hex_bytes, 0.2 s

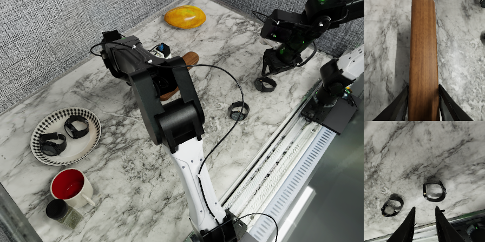R 280 599 597, -19 96 19, 92 11 38, 35. L -80 615 556, 37 83 42, 75 0 -66, 51. Camera 693, 0 83 56, 100 0 0

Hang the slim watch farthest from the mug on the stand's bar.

8087CD87C8347FA7EA9B580080080080080080091B
